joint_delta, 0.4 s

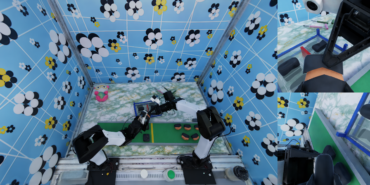R joints 23 106 68 -26 -62 10, 305 -19 138, -14 90 -42, 38 -34 -86, 24. L joints -53 88 25 45 -18 -6, 277 14 120, 78 -54 -32, -57 -82 1, 52. Camera -112 64 893, 63 0 -77, -1 -100 -1

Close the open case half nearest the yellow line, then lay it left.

R507500503494476494488 L505504487563508518486
